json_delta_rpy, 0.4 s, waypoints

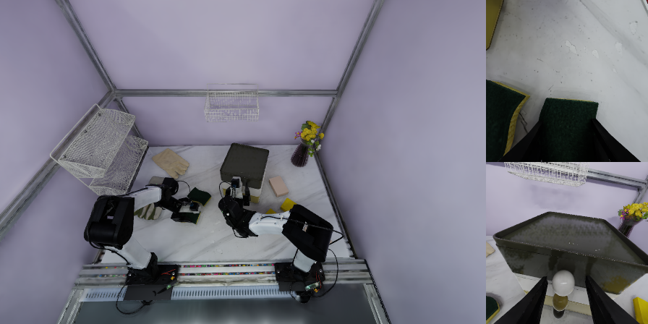R 325 -60 172, 98 -14 -16, -13 -99 11, 53. L 245 177 27, -9 -57 -81, -98 19 -2, 57. Camera -122 -59 891, 63 -2 -77, -2 -100 1

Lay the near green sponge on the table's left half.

{"right": {"position": {"x": 4.9, "y": 7.9, "z": 5.2}, "rotation": {"roll": 5.4, "pitch": -1.8, "yaw": 2.8}, "grip": 0.57}, "left": {"position": {"x": -9.4, "y": 4.7, "z": -11.1}, "rotation": {"roll": 1.5, "pitch": 1.7, "yaw": -0.5}, "grip": 0.96}}
